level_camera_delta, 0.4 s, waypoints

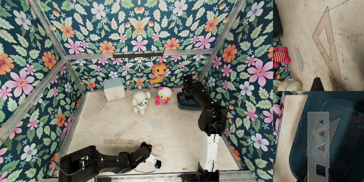R 405 703 596, 34 86 39, 23 33 -92, 30. L 69 780 232, 57 58 58, -34 81 -47, 0. Camera 824, -2 73 69, 100 3 0

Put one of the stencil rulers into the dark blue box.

R531499525514527500470 L500500500500501501500
